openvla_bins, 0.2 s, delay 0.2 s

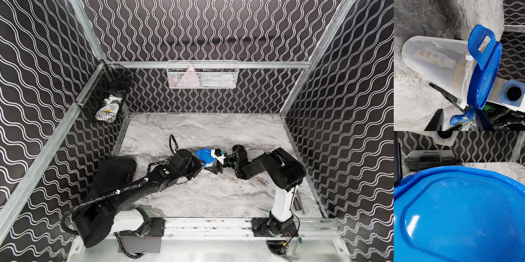R 54 169 894, -97 2 25, 14 -78 61, 74. L 25 170 813, 64 0 77, 47 -79 -39, 36. Camera 886, 0 -63 -78

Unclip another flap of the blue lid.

128 128 128 128 128 128 89 126 131 119 132 132 127 158
